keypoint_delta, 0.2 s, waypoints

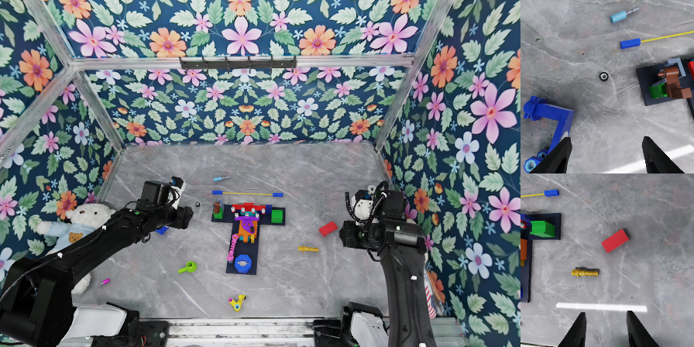R 237 704 338, -18 88 45, 98 21 -1, 37. L -271 777 457, 18 80 58, 96 -1 -27, 66. Camera 883, -1 78 62, 100 1 0

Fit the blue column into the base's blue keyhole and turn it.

R500500500495499500504501499 L458509491527488492528490520
